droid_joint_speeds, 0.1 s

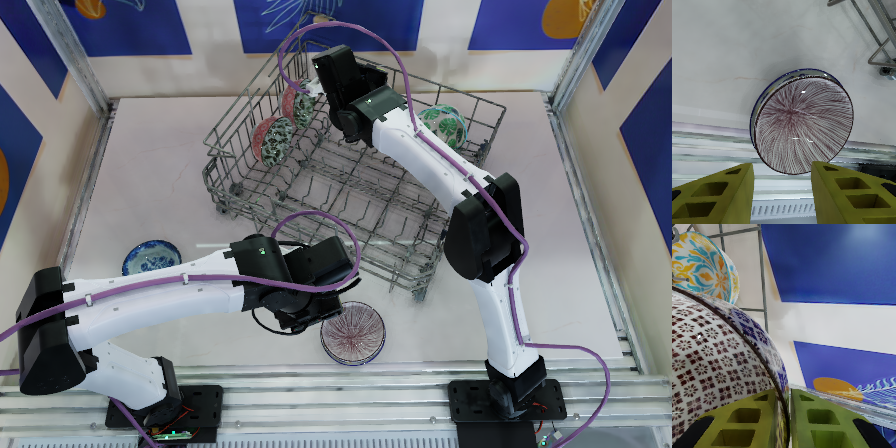R joints 35 125 122 -34 48 -54, 540 -84 275, 86 -30 -42, 36 -24 90, 5. L joints -69 82 68 -59 -4 -84, 119 24 159, 17 -24 -96, 26 -92 28, 29. Camera -179 -4 938, 52 0 -86, -2 -100 -1

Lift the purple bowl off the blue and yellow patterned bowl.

[-0.01, 0.02, -0.07, 0.10, 0.08, -0.04, 1.00, 0.00, 0.08, -0.02, 0.02, 0.07, -0.02, 0.69]
